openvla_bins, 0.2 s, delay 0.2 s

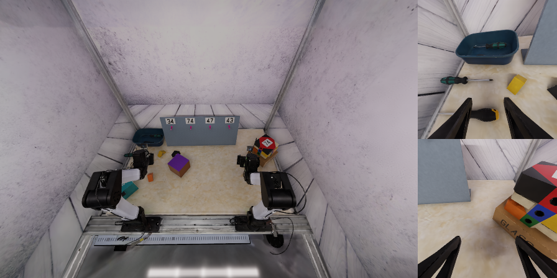R 266 125 954, 15 -35 92, 99 5 -14, 87. L -435 114 958, -27 -30 92, 96 -3 27, 51. Camera 893, 0 -66 -75

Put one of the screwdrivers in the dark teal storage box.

128 128 128 128 128 128 255 108 126 133 85 130 165 146
